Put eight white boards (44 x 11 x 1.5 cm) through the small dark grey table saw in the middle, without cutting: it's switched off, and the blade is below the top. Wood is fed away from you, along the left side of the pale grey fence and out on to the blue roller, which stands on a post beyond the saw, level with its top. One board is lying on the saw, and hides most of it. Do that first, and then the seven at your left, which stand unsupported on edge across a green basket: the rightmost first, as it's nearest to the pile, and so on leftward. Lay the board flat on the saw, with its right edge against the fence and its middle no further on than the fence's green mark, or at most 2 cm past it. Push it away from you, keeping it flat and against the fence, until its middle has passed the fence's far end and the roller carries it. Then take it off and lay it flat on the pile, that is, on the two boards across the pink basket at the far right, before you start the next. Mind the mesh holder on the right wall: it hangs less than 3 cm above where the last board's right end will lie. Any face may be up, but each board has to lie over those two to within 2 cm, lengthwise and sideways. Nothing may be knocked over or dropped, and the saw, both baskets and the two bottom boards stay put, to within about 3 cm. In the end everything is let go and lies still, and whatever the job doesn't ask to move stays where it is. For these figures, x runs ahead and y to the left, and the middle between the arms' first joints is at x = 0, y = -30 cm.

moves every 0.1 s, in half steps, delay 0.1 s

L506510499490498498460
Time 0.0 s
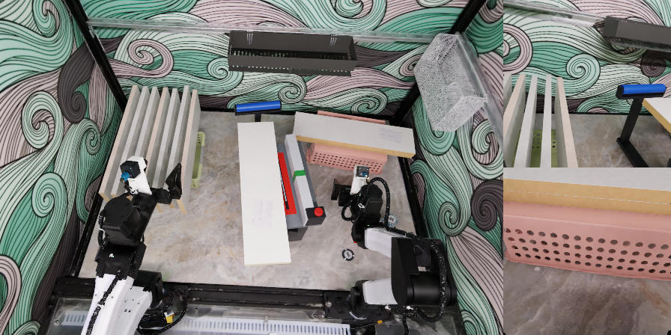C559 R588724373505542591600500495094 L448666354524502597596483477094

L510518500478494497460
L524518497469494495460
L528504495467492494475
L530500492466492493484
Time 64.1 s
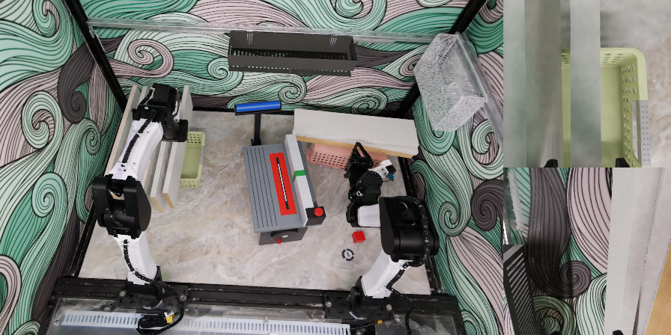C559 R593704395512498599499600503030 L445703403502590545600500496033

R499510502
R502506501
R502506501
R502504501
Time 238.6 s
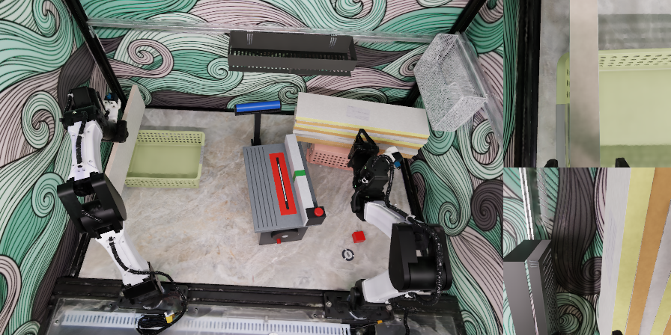C559 R590686395511499599500600501029 L399703403501587549600501496033

hold
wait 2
L500502500500500500468
L500502500500500500468
L500500500500500500486
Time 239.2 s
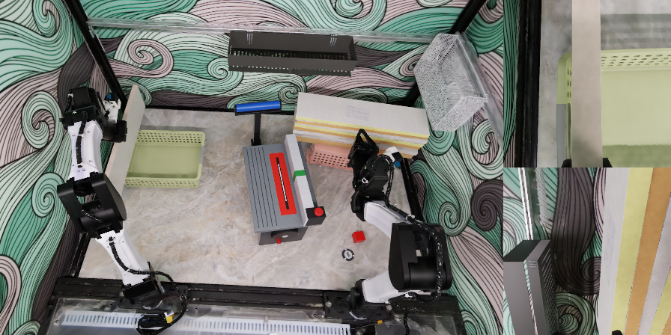C559 R590686395511499599500600501029 L399703403501587549600501496015

L500500500501500498486
L500502500501500498486
L502476501
L502448501
L507418500
L510392507506500502490
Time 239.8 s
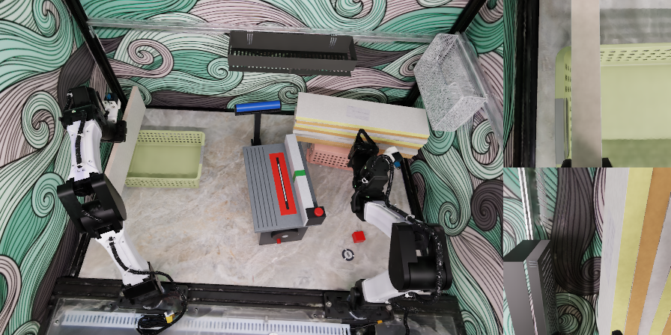C559 R590686395511499599500600501029 L399701401502589546600500496015

L509406516512500504490
L506434516512500504490
L504468515509500501490
L503478517509500501490
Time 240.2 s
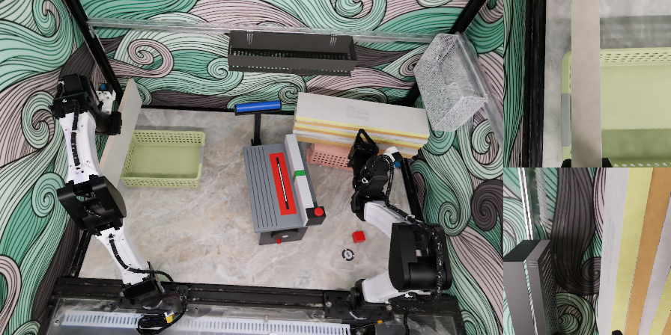C559 R590686395511499599500600501029 L399692400501589546600500497015

L502472526513500502490
L499470529515500503490
L499470529515500503490
L499474526513500502490
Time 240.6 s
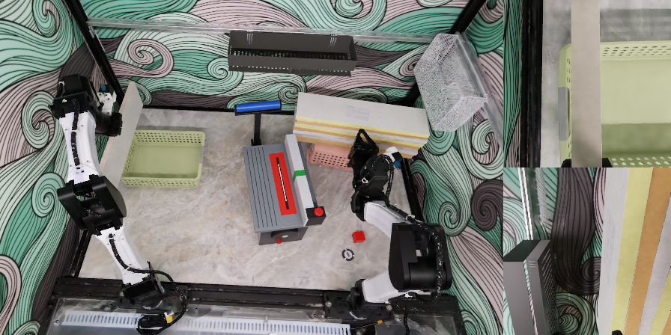C559 R590686395511499599500600501029 L400692400502589545600500497015

L501480520512500501490
L501490513507500500490
L501498506
hold
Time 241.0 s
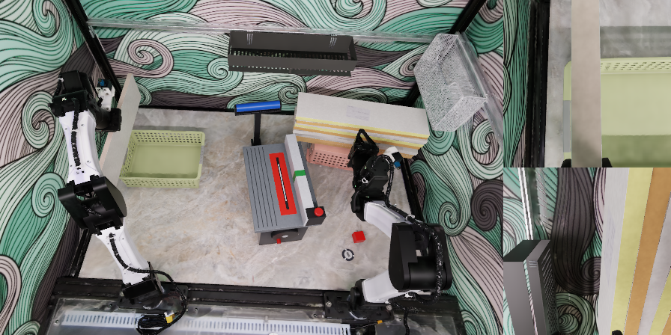C559 R590686395511499599500600501029 L399689403500587549600501497015

hold
hold
hold
hold
hold
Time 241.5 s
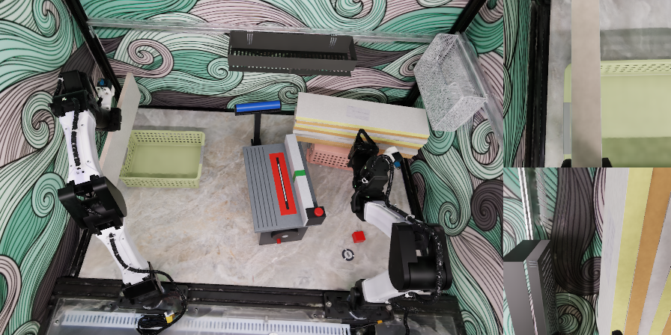C559 R590686395511499599500600501029 L399689403500587550600501497015

hold
hold
hold
hold
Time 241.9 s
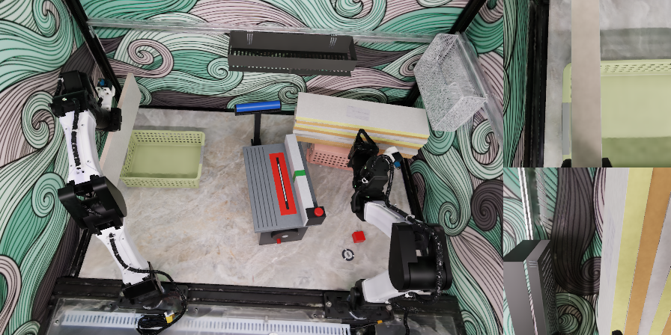C559 R590686395511499599500600501029 L400689403501587550600501497015

hold
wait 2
L518492488500500490490
L538486477501500481490
L560476464501498471490
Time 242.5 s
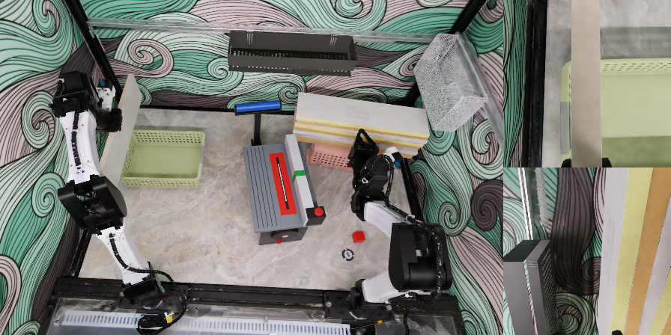C559 R590686395511499599500600501029 L400690403502587549600499497015

L574462449502498465490
L583444443505498462490
L590438438507498459490
L575448448505498465490
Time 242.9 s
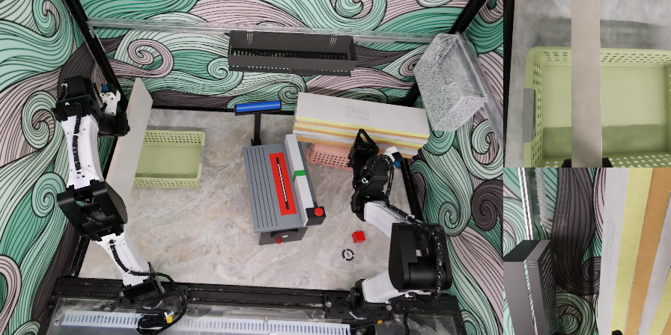C559 R590686395511499599500600501029 L409688397514586549599484498015

L575458448502498462490
L579462450500498461490
L576466451500498461490
L583460448501498460490
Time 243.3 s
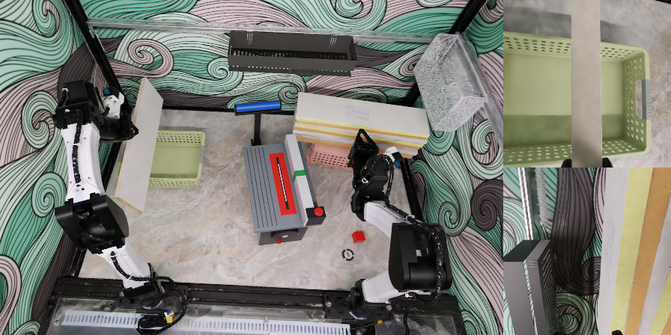C559 R590686395511499599500600501029 L419683390526582551595470500015

L585454447503498458490
L586452450504498456490
L589450450505498455490
L590452451505498455490
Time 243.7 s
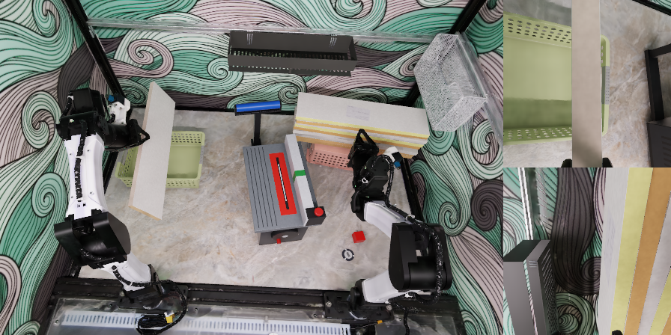C559 R590686395511499599500600501029 L430679383537577551589455502015

L592452452505498455490
L592450455506498453490
L591450456504498452490
L590450458506498453490
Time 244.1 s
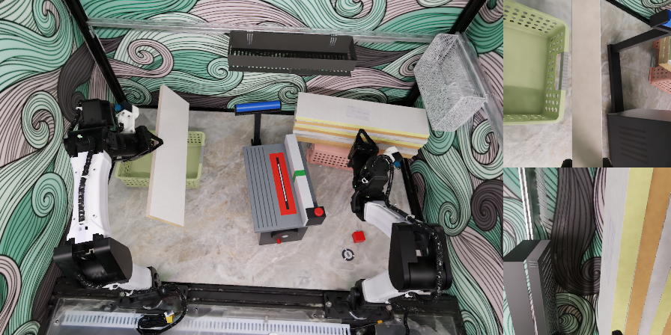C559 R590686395511499599500600501029 L442675375548569554581441504015

L589450460506500453490
L591450461506500453490
L587448466508498454490
L586446467509498455490
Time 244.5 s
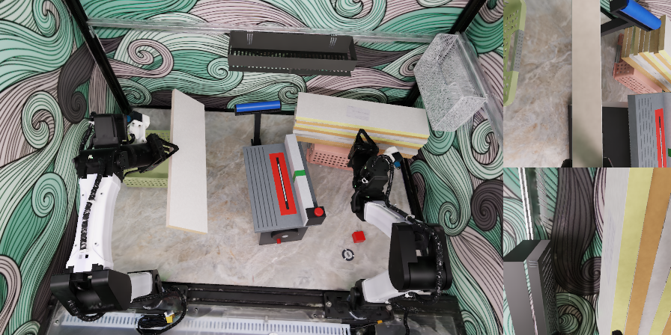C559 R590686395511499599500600501029 L455671367558559556569428505015

L587444470511496456490
L580444476511496459490
L578444479513492460490
L574444485515488461490
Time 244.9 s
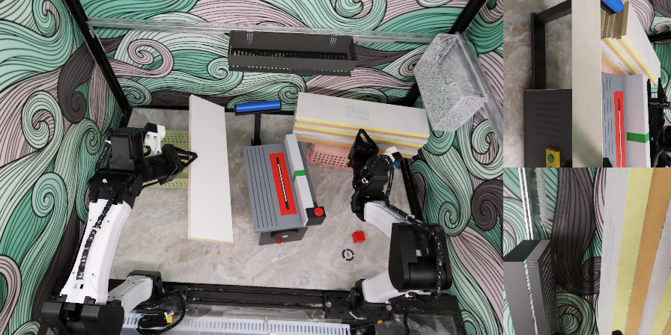C559 R590686395511499599500600501029 L469668359568548556555417504015

L562446495515486464490
L563444497516484463490
L565440501519484462490
L555440504521484466490
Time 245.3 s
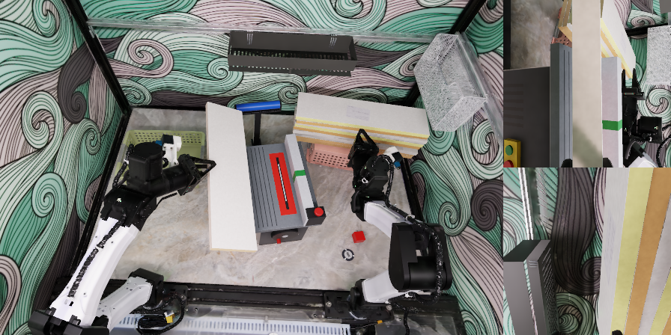C559 R590686395511499599500600501029 L482667352573539556543410505015

L560438505522484464490
L562436509524482463490
L549434514524482466490
L551438514522484464490
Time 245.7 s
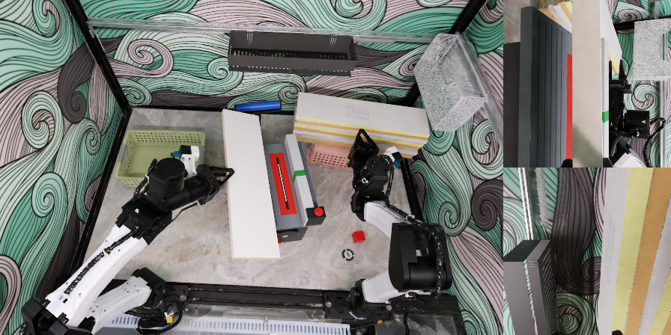C559 R590686395511499599500600501029 L494669348577532556535407505015

L557444520522484464490
L542444527522482469490
L550462530520486475490
L551468535519486477490
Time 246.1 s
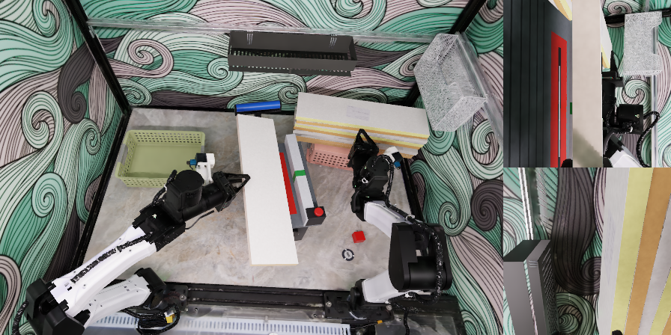C559 R590686395511499599500600501029 L504671345579527556530405504015

L539460535520486478490
L536466532518488478490
L534466528518488478490
L532482527514488483490
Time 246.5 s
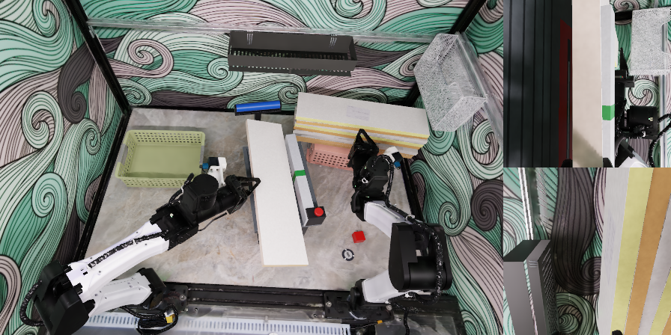C559 R590686395511499599500600501029 L510677347578527556530405505015

L528504527511490491490
L520518517505494506519
L517536514498496523519
L514546512494496540519
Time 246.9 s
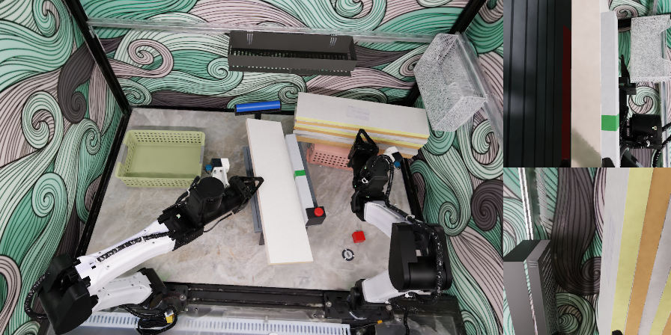C559 R590686395511499599500600501029 L512680348576527559531405504025

L505542511493496551500
L494532508494496557500
L487538505493496563500
L473544501492498568500
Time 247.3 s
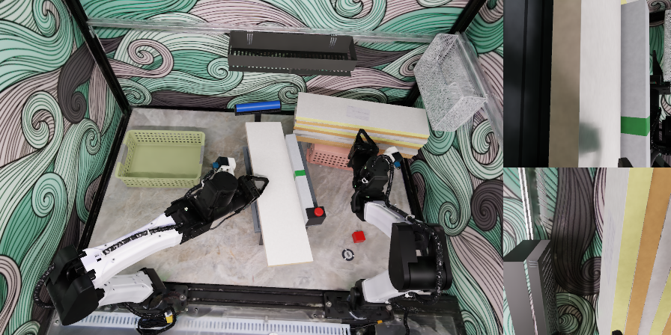C559 R590686395511499599500600501029 L514684349569543558548413508036

L460550499491498569500
L450552495488498572500
L441554493488498577500
L445532481492506578514
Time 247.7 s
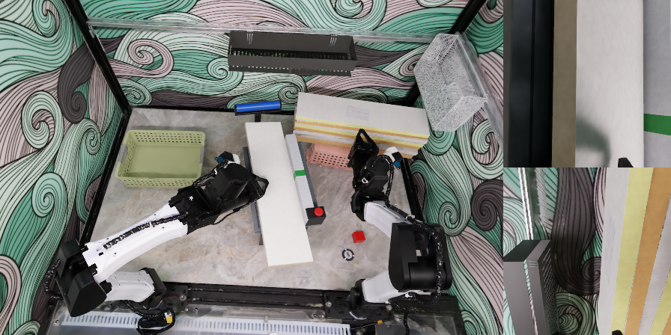C559 R590686395511499599500600501029 L513684348558560554567427510036

L450510467496516575514
L459496454502524567508
L462500449503528563500
L462526442503532566500
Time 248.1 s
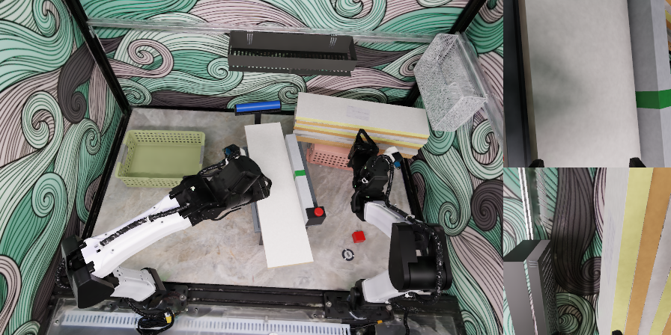C559 R590686395511499599500600501029 L513676343552569551580440500049

L466536440504534568500
L473540437506536568500
L476536437509536567500
L479540436510536566500
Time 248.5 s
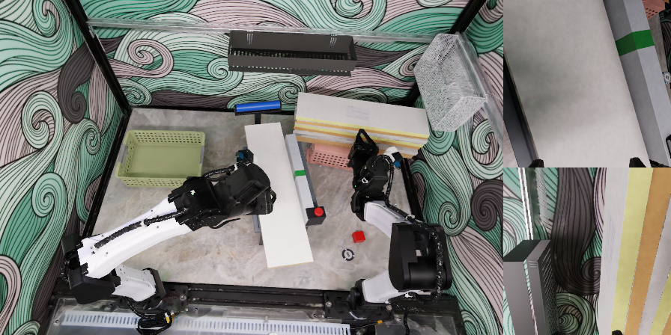C559 R590686395511499599500600501029 L515672331550575543586454480049

L479542436512536567500
L480546437513536565500
L480548437516536565500
L485544438516536560500
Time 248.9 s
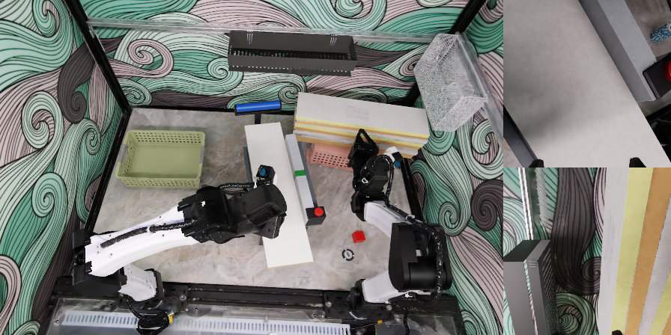C559 R590686395511499599500600501029 L519671317547580536585469458050

L490536442519536557500
L482534470517522549500
L479534478518520544500
L477538481518518544500
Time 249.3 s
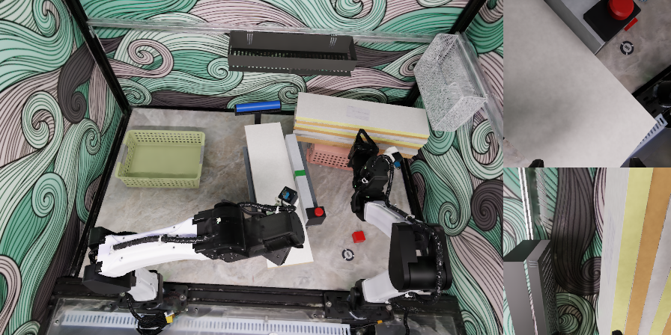C559 R590686395511499599500600501029 L524671305545584531578480441050

L483534479517520541500
L483534486517516539500
L481536496516512536500
L477536501516508536500
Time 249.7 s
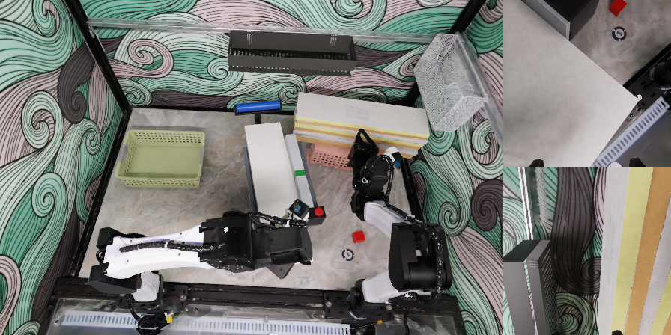C559 R590686395511499599500600501029 L526671299544585529572486432050

L480534501518508534500
L479536502518508534500
L479536505516508533500
L478536507516506533500
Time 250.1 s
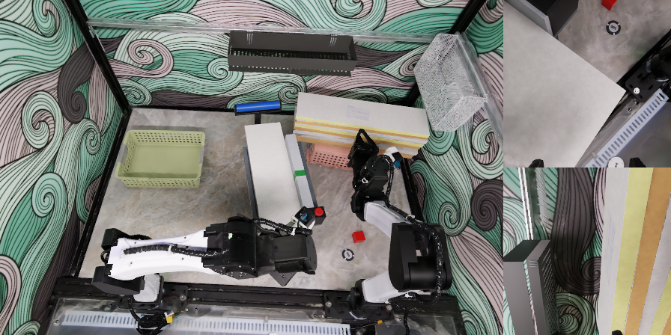C559 R590686395511499599500600501029 L527671295544586528568488428050

L481534506516506533500
L478536507516506533500
L476536513516504533500
L472538519515500530500
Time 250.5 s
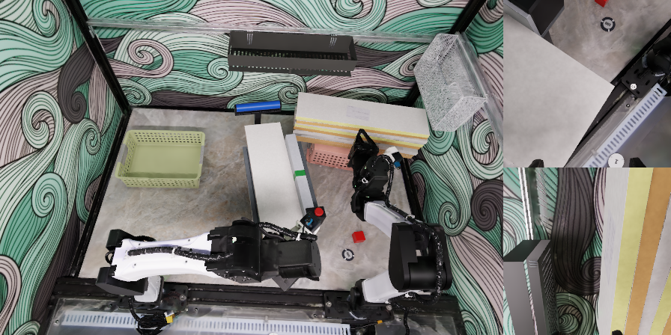C559 R590686395511499599500600501029 L528671293543586527565490425050

L471536521515498530500
L472536519514498529500
L472536519514498529500
L475532519513498526500
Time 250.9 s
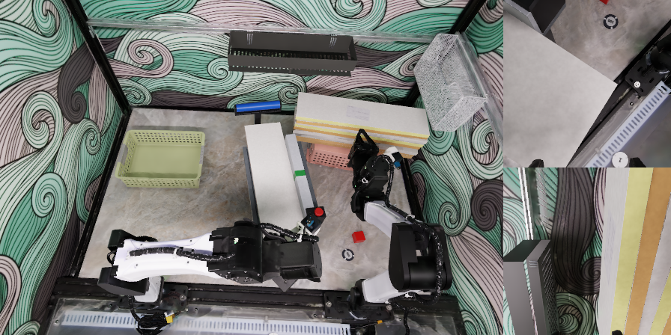C559 R590686395511499599500600501029 L528672293541587528565494425050

L476522513511500520500
L480510508506500512500
L485504504503500507500
L492502501
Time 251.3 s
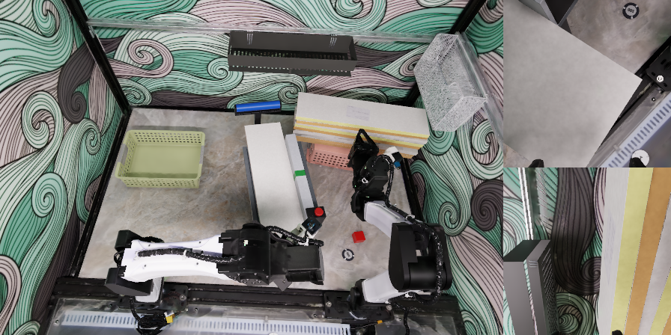C559 R590686395511499599500600501029 L526675295533589532566503425050

L496502499
L500500500
hold
hold
